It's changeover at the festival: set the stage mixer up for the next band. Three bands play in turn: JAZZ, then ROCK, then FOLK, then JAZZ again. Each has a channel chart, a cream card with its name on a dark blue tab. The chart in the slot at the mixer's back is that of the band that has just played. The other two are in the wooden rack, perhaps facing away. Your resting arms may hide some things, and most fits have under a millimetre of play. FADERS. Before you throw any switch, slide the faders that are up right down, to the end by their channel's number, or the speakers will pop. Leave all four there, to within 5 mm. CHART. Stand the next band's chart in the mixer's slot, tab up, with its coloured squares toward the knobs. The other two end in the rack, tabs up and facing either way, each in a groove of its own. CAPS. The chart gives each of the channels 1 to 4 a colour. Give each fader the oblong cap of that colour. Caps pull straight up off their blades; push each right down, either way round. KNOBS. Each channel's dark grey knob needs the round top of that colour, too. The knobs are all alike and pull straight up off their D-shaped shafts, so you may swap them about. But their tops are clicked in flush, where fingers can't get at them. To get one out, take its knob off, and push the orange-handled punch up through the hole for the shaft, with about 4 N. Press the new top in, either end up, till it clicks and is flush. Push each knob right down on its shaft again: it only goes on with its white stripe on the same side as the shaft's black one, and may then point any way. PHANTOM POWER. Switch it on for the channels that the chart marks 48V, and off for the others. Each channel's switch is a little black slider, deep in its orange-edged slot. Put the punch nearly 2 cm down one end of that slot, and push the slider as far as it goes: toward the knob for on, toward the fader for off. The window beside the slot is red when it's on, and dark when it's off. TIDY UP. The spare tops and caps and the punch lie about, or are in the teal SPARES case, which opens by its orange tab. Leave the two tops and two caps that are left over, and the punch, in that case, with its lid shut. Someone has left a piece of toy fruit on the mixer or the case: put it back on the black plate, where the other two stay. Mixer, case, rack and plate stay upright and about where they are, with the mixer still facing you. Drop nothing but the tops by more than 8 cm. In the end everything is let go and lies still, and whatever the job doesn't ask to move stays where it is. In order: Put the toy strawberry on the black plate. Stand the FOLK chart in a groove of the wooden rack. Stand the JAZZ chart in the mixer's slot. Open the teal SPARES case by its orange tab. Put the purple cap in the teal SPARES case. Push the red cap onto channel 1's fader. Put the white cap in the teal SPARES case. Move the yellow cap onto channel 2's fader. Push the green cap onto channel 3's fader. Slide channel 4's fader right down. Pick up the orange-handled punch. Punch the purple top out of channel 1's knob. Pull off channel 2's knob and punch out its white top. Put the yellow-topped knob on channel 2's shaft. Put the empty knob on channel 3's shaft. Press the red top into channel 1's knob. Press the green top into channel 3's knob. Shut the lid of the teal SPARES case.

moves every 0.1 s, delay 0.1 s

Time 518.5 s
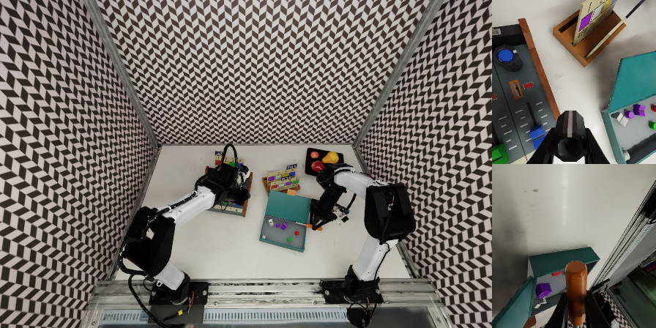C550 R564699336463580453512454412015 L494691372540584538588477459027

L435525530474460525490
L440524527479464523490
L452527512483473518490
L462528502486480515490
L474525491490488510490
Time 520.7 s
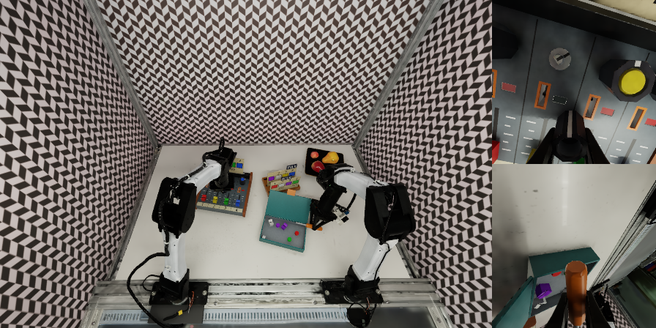C550 R564699336463580453512454412015 L472705384498598521600501508027

L501499501500500499514
hold
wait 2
L501492499
L502485498
L506474503502501500500
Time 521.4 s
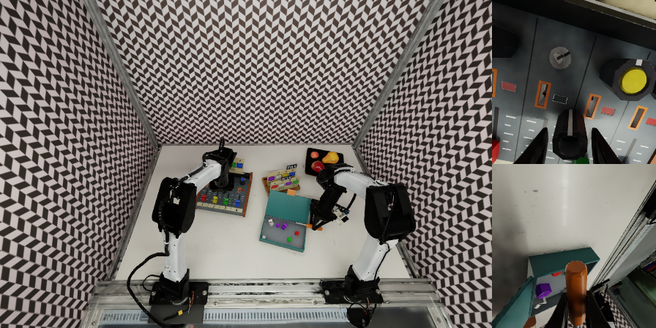C550 R564699336463580453512454412015 L472705383497598519600501508041

L512463511506502499500
L516466519509503499500
L517477519508503500500
L516487516507503501500
L514493514506503502500
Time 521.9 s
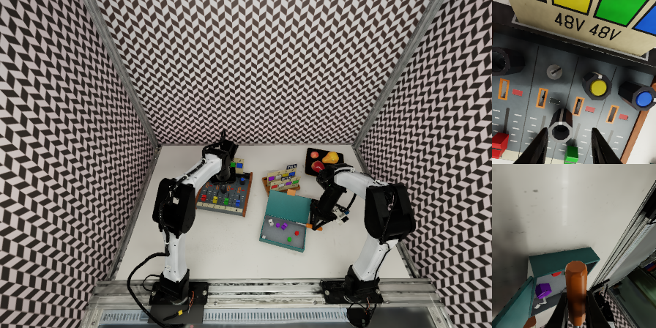C550 R564699336463580453512454412015 L475696388499597526600499506041

L511497513505502502500
L509496513505502501500
L510494515506502500500
L510494515507502500500
L512495516507502500500
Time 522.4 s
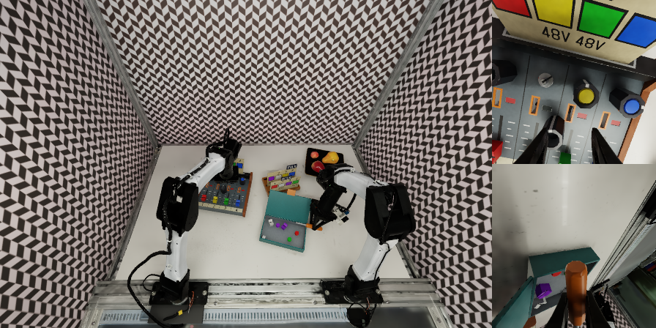C550 R564699336463580453512454412015 L478696391499596528600500505041

L512496516507502501500
L511495514506502500500
L509494512506502500500
L507493510505502500500
L507494509505502500500
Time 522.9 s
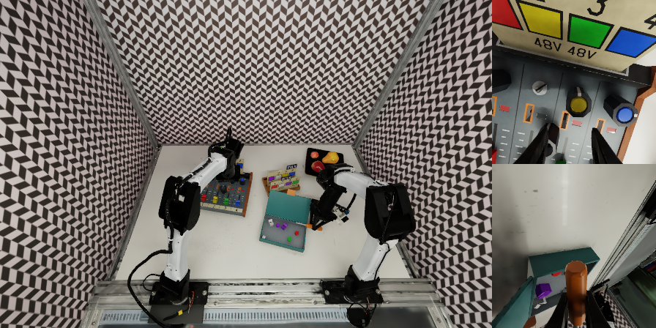C550 R564699336463580453512454412015 L480697393499595530600500504041

L506494509505502500500
L506494508505501500500
L506495507504501500500
L504496505
L502497503
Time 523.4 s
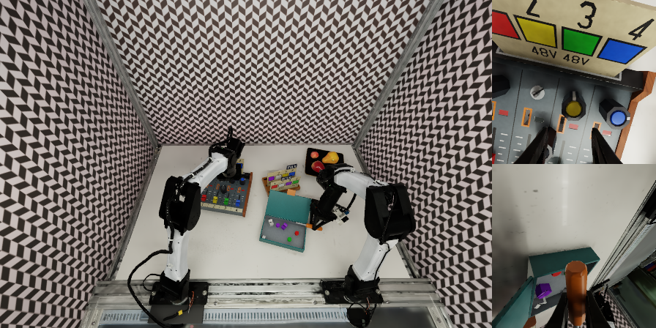C550 R564699336463580453512454412015 L481696394499594533600500503041

L500500501
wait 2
L500506501500501501500
L500511503
L500516505
L500519504499502501500
